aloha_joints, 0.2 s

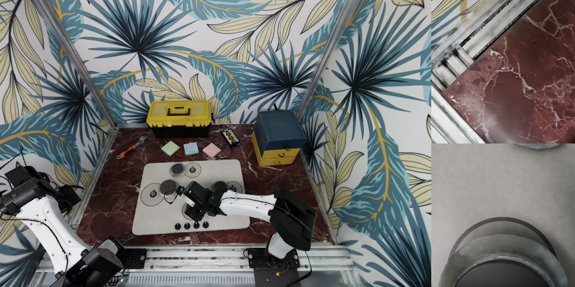R joints 62 91 54 -23 1 -1, 182 22 68, 23 42 -88, 88 -48 0, 63. L joints 49 57 70 -80 1 1, 135 447 228, 26 27 -93, 73 -69 0, 52. Camera -113 -64 888, 62 -1 -78, -1 -100 1
[0.851, 0.997, 1.218, -1.390, 0.025, 0.015, 0.55, 1.075, 1.583, 0.935, -0.403, 0.015, -0.011, 0.67]

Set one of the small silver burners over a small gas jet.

[0.851, 0.997, 1.218, -1.390, 0.025, 0.015, 0.56, 1.077, 1.607, 0.927, -0.374, 0.017, -0.009, 0.60]
